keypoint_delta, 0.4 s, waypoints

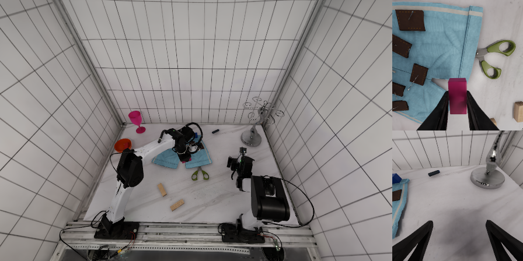R 253 813 502, 7 45 89, 100 3 -9, 93. L -65 799 494, 18 98 8, 39 0 -92, 28. Camera 880, 0 74 67, 100 1 0

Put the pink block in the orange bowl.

R500500500 L345474530458501568463496503
